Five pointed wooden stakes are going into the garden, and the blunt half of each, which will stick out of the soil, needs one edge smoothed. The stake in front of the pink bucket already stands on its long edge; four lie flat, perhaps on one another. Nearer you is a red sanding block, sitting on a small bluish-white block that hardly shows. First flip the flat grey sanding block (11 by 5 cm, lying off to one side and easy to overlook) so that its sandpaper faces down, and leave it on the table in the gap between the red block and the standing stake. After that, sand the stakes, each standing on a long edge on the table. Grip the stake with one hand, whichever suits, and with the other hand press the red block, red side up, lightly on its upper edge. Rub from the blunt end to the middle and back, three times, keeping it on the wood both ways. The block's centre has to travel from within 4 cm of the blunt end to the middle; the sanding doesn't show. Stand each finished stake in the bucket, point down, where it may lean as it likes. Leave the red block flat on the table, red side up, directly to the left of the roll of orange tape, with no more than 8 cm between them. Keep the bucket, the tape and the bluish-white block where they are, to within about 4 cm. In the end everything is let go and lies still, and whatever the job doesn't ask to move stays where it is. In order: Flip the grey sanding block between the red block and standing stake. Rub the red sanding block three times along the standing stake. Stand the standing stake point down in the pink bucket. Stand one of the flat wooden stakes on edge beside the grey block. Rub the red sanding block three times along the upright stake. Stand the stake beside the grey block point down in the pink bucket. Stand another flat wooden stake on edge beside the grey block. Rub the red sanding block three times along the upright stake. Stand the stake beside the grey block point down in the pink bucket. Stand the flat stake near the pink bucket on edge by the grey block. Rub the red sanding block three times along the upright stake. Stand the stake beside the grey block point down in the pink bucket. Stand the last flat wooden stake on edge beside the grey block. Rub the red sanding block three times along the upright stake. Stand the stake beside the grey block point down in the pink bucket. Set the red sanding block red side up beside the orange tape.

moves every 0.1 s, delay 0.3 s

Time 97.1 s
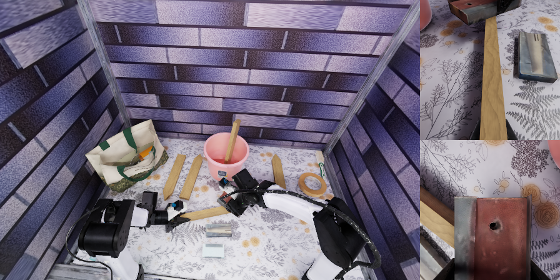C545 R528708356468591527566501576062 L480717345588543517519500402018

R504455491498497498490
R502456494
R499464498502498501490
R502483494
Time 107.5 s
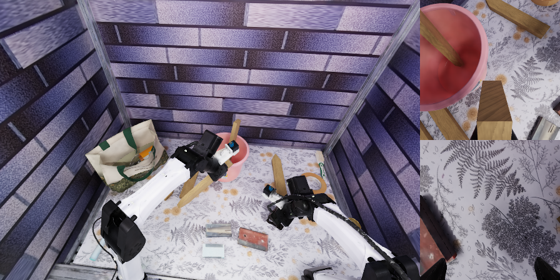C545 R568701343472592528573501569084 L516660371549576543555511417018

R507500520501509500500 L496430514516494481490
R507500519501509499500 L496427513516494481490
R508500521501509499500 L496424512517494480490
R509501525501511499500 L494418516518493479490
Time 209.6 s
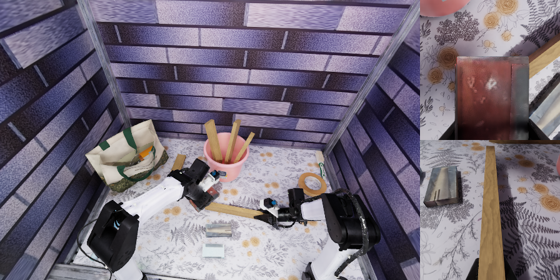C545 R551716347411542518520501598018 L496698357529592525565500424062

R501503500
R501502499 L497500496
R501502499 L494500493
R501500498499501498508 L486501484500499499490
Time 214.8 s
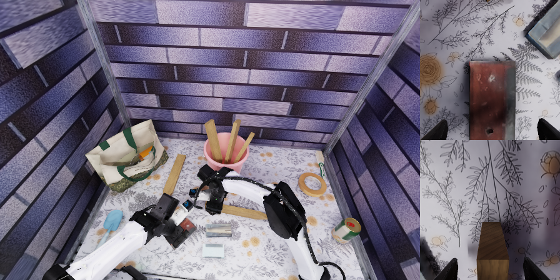C545 R505717357487599502521500598062 L471708330529592527570499428087

hold
hold
hold
hold
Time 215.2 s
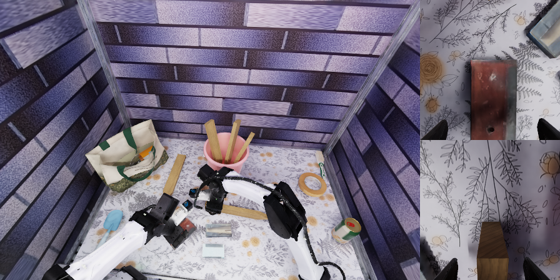C545 R505717357487599502521500598062 L471708330528592527570500429087

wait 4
L499500500
L498499500499500500500
R500500500500500500460 L495498501
R500500500500500500460 L493497501
R501495500500501500460 L490496501498500501500
R501491499500502501477 L489495500497500501500
R503479498502503503483 L489493501497500500500
R503468497503504505483 L488493501497500500500
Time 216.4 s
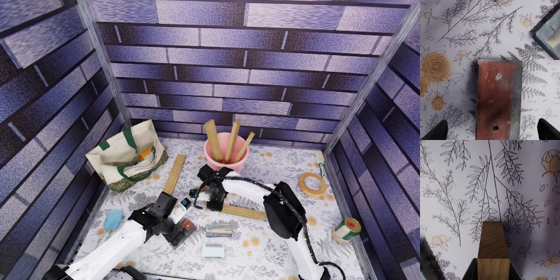C545 R506717357487599502521500598020 L469707331527592528572500431087

R504456498505506508483 L489495500497500500500
R503451501506507509490 L490496500497500500500
R505457501505507508490 L493498499
R506460504505508508490 L494499501497500500500
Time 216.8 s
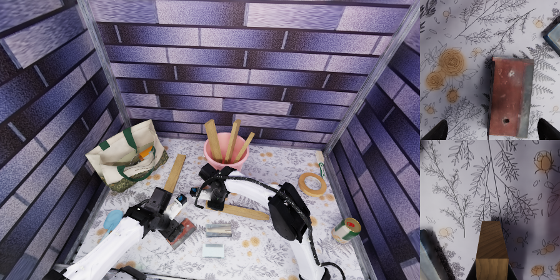C545 R506712356485599505523499597018 L465704333525592529575501434087

R508462506505508509490 L495500502497500500500
R508460509505509510490 L495500504497499500500
R504470508504507508490 L497501502
R502469511505507509490 L497502504498499500500
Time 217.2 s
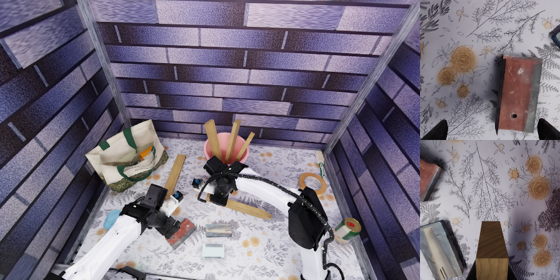C545 R507697356476596513529494596018 L462702335524592530577501436087

R501467514506507510490 L497502505
R502458518508509512490 L496502508498498500500
R501464517508507511490 L497502506
R500460518509507512490 L498503508498498500500
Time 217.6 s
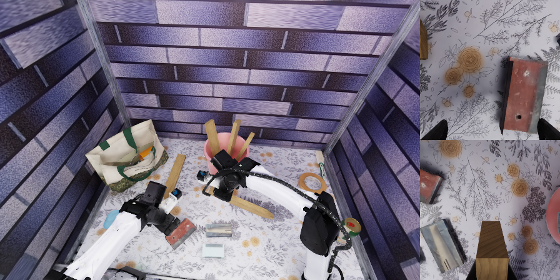C545 R510687358470593520536492593018 L461701337523593530578501438087

R499457520509508513490 L498503510498497500500
R500451523510509514490 L497504513499496501500
R498458520509507512490 L497503510500497500500
R498454520511507513490 L496503511500496501500
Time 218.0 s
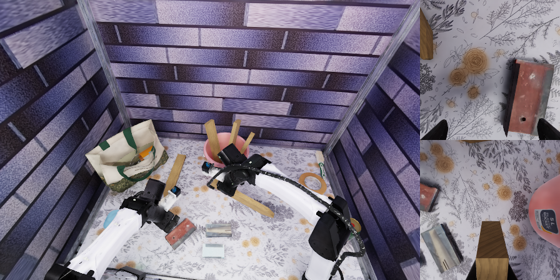C545 R512678361464589527543490590018 L460701339522593529580500439087

R498452521511508514490 L496503512499496501500
R500446524512509516490 L496504515499495501500
R499453522511508513490 L496504511499496501500
R499450521511508514490 L496504511499496501495
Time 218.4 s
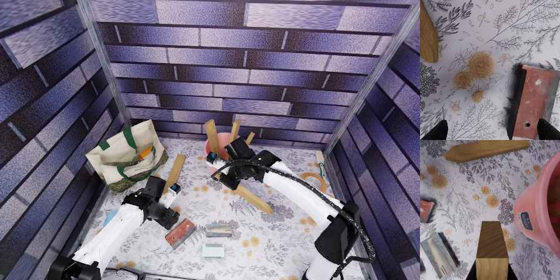C545 R514668364459584536550488586018 L459702342520593529581500442087

R499449521512508514490 L496503512499495501495
R502443525513510516490 L495504514499495501500
R501451522512508513490 L495504511499496501500
R501447522512508514490 L495504510499496501500
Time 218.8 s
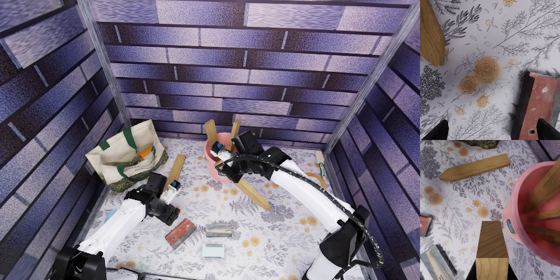C545 R515658368454577544557488581018 L459702346519594529583501444085

R502446522513509514490 L496504511499495501500
R504440525514510516490 L495504514499495501500
R503449521513509513490 L496505511499496501500
R504446522513509514490 L495505511499496501500
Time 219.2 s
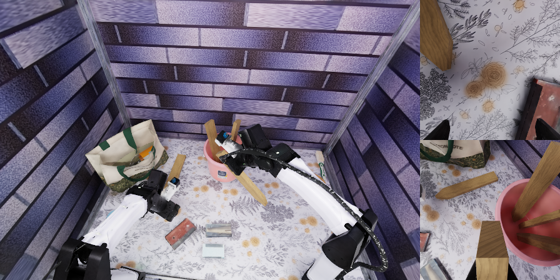C545 R516648372450569553564488576018 L458702349517594529585501448083

R505443522514510515490 L495505511498495501500
R507437525515511516490 L495505514498494501500
R505447522513509513490 L495505510499496501500
R505446521513509514490 L495506509498496501500
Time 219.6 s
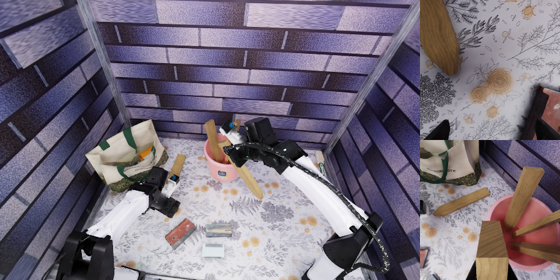C545 R518638376448560560570490571018 L458703352515594529587501451083

R505446523513510514490 L495505510498495501500
R507442526514512515490 L494506513498495501500
R505453524512510512490 L495506508498496501500
R503456526512510512490 L494506508498496502494
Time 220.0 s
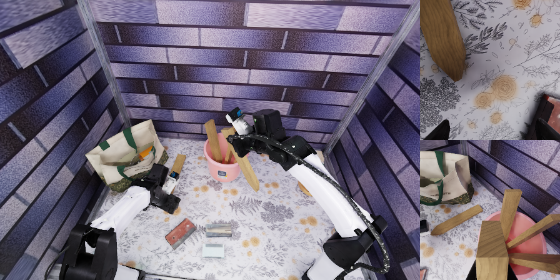C545 R520626379447550569576492565018 L458703356514595529589501454083

R503458528512510512490 L495506509498495502494
R503451531514511514490 L494506512498495502500
R503458526512509512490 L494507508498496501500
R500455527515509513490 L494507509497495501500
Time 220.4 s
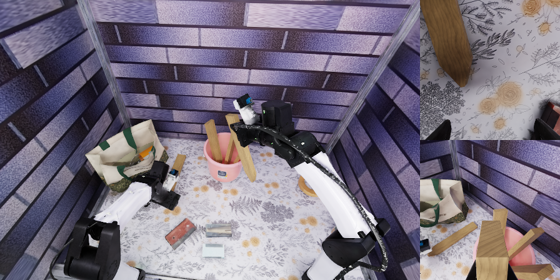C545 R522613383448538576581494558018 L457703359512595529590502457079

R496454530518509513490 L494507512497494502500
R494457530518508512490 L494507512497494502500
R485461534521507512490 L493508512497494502500
R477463535524506512490 L491509512496493502500
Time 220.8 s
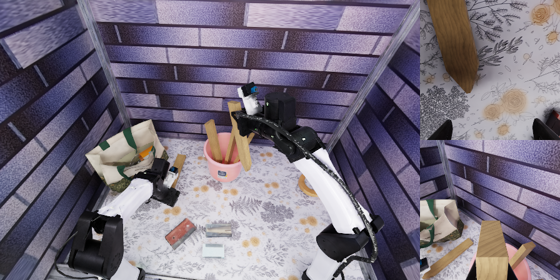C545 R522603388450526583585496553018 L456703363511595529592502460078

R469472536524504510490 L491509515496492502500
R463483534523502507490 L491510515495492502500
R473486524519502505490 L492510508495494502500
R479488520516502505490 L492510508495494502495
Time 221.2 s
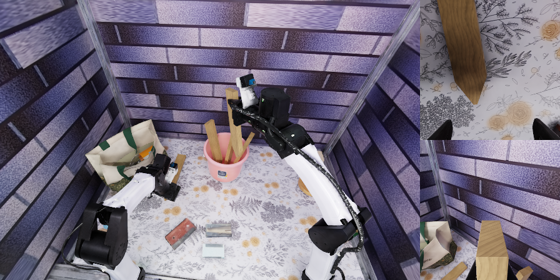C545 R519597396453511587588495548018 L456704368508595529594503465078

R482490518514502504490 L491510509495493503495
R485493515511502504490 L491510513495493503495
R486498513508502502490 L491511515495493503500
R491495509506502502490 L492513514495493502500
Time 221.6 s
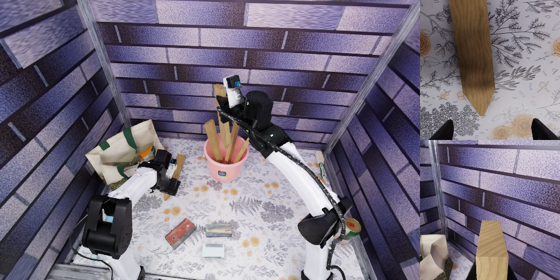C545 R510598403452500588587491548018 L455704374506596529596503471075

R495491507506502503490 L493515514496494502500
R497489506506502503490 L494517513496495502500
R497488505507503503490 L495517512496496502500
R497488505507503504490 L496516510496498502500
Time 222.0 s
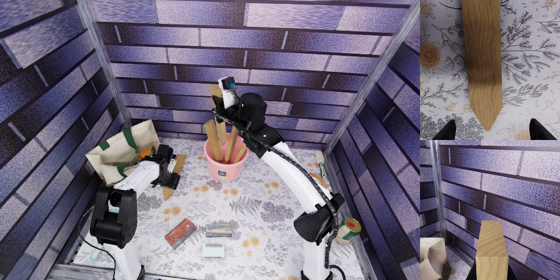C545 R507601406451498587587490548018 L454705381503596528597504476072

R497488505507502504490 L496515508497498502500
R498489504507502504490 L496514503497499501500
R500490502508501504490 L496513501497499501500
R501498497508501504490 L496511500497499501500
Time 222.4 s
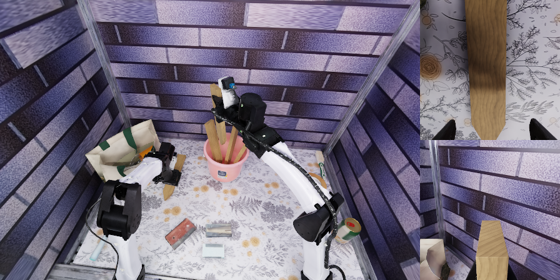C545 R507600406452496588587489547018 L455707386502596528598505478072

R501510494507500504490 L496510500497499501500
R503522489507500503490 L496510499497499501500
R506517483509500505490 L495510498497499501500
R509497481511500506490 L495510498497499501500
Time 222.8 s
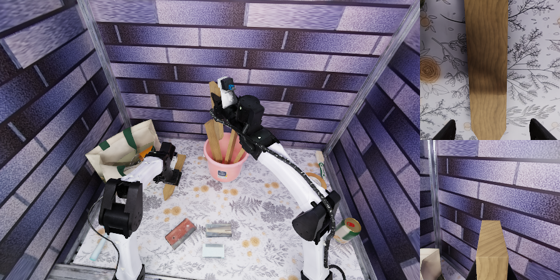C545 R506601408453490588588489546018 L455708386501596527598505479072

R510492481511500507490 L496509498497499501500
R510495481511500507490 L497506498
R510504481509500505490 L499502499
R507514483508500504490 L500500500
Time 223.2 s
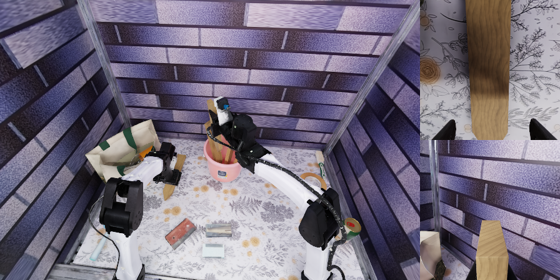C545 R504618407453491588588487546018 L454710387501597526598505479072

R506518485507500503490 L500500500
R506516485506500503490 L500501501
R506515486506500503490 L501503504
R506516487506500503490 L501505507
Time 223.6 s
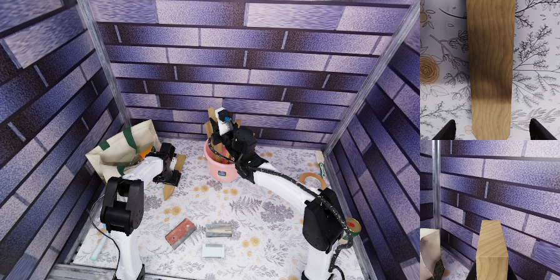C545 R505627405453486587588486545018 L454711386500597525598505479072

R505513489505500502490 L502505507
R503520491504500501490 L502507510
R502526493503500501490 L503509514
R501524495 L503507513
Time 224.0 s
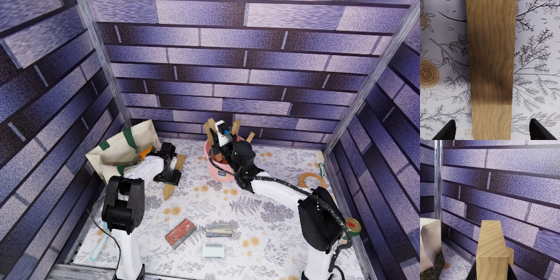C545 R505637402453484587588485545018 L454712388500597525598505479072

R499531497500499498490 L503509514
R499528497 L504509516
R499524496501499498490 L504507516
R497524496500499497490 L504508514
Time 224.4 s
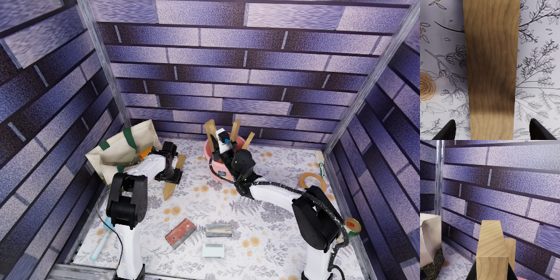C545 R505644400454481587588484544018 L454715391500597524598505479072

R497522495500499497490 L503507511
R497520495500499497490 L503506512
R498518496 L503504510
R498517496499500497490 L503504509
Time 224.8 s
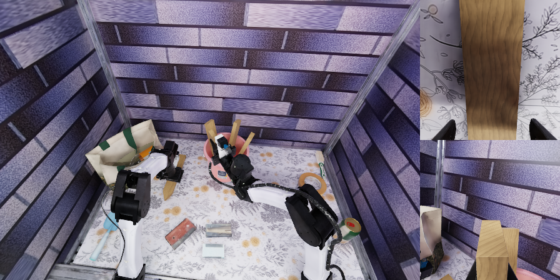C545 R505650400453481586588482544018 L455717395500597524598505480072

R498517496499500497490 L503503508
R497517495499500496490 L503504508
R498517496498500497490 L503503506
R499517497498500497490 L503503505
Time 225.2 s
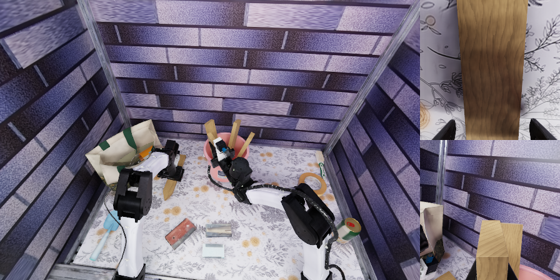C545 R504653399453481586588481544018 L456719398500597524598505480072

R499517498498499497490 L503502504
R500515498498499497490 L503502504
R500514498497499497490 L502502502
R500512498497499498490 L502502501
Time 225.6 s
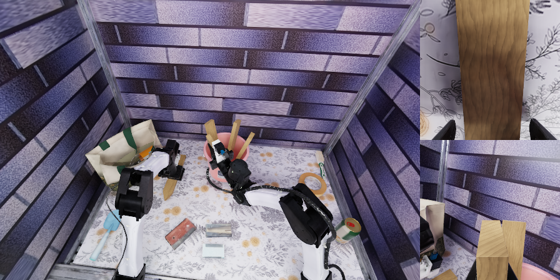C545 R503654399453481586588479544018 L456720399500597524598505480072

R500511498497499498490 L502501501
R500511498497499498490 L502501501
R500511498497499498490 L502501501
R500510498498499498490 L502501501
R500507498 L502500501
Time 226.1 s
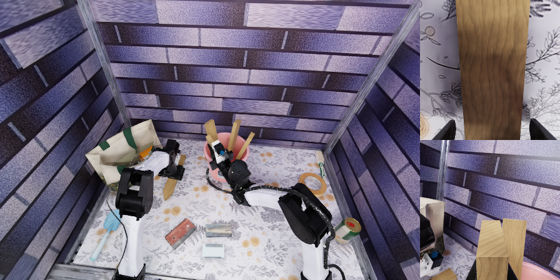C545 R503655399453481586587479544018 L456720400500597524598505480072

R500504499
hold
hold
hold
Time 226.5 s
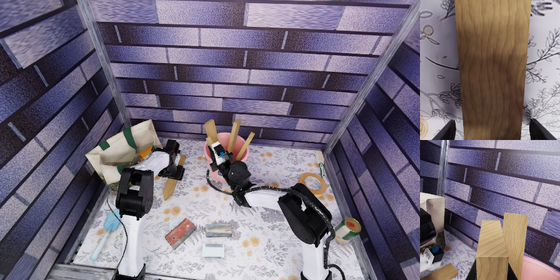C545 R503658398452483586587478544018 L456720400500597524598505480072

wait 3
R500499500500500500514 L500500499500500500460
L500499499500500500460
R500499500500500500526 L501496496500500500477
R500499500500500500515 L502493492499500500482
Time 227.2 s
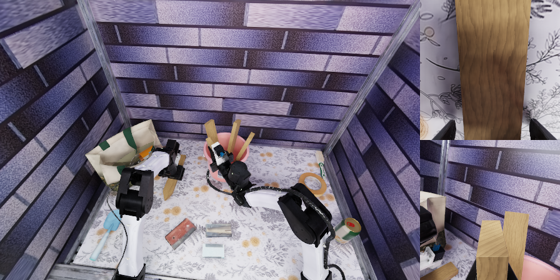C545 R503658398452484586587478544018 L456720400500597524598505480062

R501499500500501500533 L504486485499500499482
R501499499500501500526 L506479479499499499482
R504497494500501501513 L510469471500499497490
R507496489 L515459467501499495490
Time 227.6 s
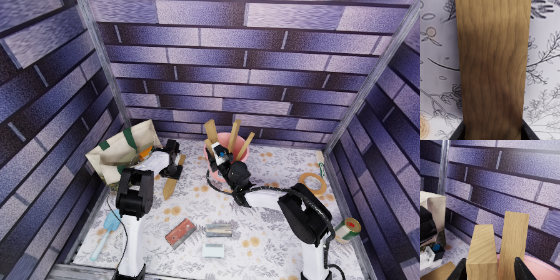C545 R503658398452484586587478544050 L456720400499597525598506480048

R506494490 L512463476502499495490
R510486485 L515462478504498492490
R513483480502501503500 L519464475504497488490
R514485480502502502500 L518470474503498488490
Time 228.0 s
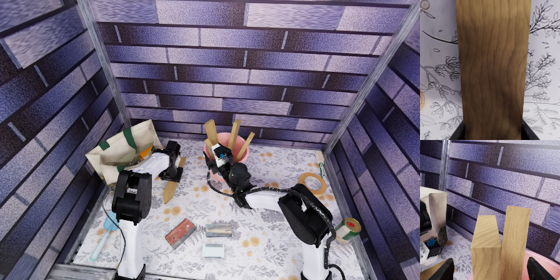C545 R504661397451486586586478545069 L458715393500597523598504481048

R515484476501502503500 L523465475505498485490
R517486472499503504500 L525462475506497483490
R518490472498503504500 L525464475506497482490
R518490469495504506500 L527462475507496481490
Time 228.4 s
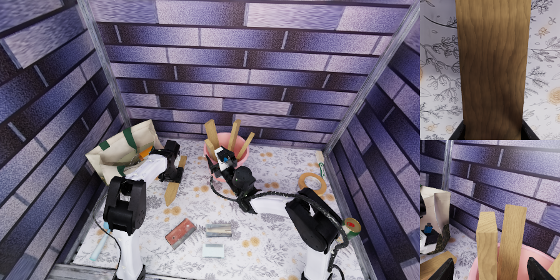C545 R506659391451486586586478546069 L461707387507596525599497484048

R518494468492504508500 L529461475508496479490
R517498469491504507500 L527465476507496480490
R516500468489505508500 L528465476508496479490
R516504466486505509500 L529466477508496479490
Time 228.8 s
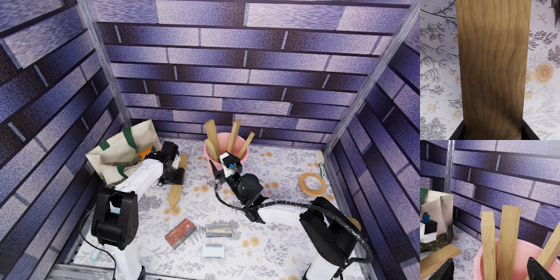C545 R510656380452487587587481545069 L467698379519594529598483489048

R515507467485505509500 L528468478508496480490
R515508466485506510500 L529467478508496479490
R516510466484507510500 L529467479509495479490
R515513465484506509500 L528469479509496479490
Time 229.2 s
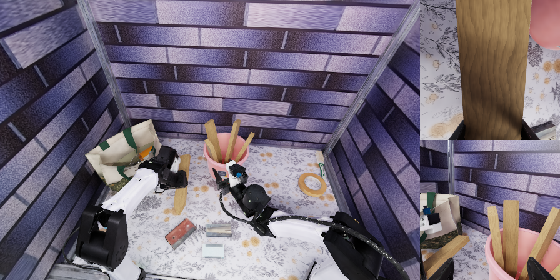C545 R513654368454490588589492546069 L473691371533588535594467493048

R516513465485507510500 L530468479509496479490
R517515465485507510500 L531467481510495478490
R517517466485507509500 L530468483510495479490
R517518466485507509500 L530467484510495478490
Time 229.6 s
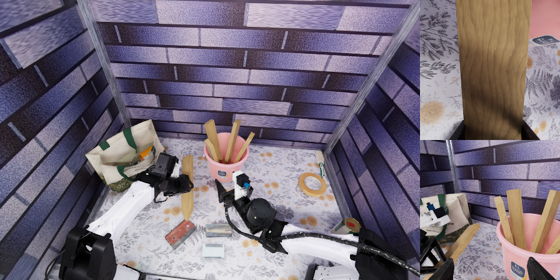C545 R515654354455496589589508545069 L480684363544580541588453496048

R518518465486507510500 L531466486511494478490
R517520467486507509500 L530467488511494479490
R516521467487507508500 L530467489511494479490
R515520470488507508500 L528468492511494480490
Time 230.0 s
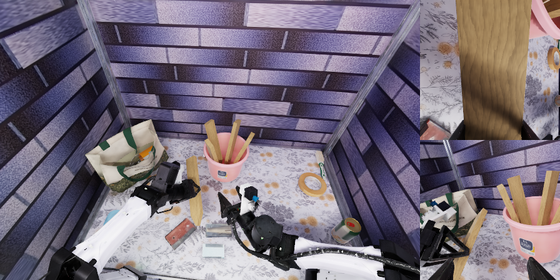C545 R517655341456501590587524543069 L488679355555569547579438498048

R515520472489506506500 L525470493511494482490
R514516484492507504500 L517473498510495486490
R513513488494506503495 L513475499509496487490
R510513490495505502495 L511477499509497489490
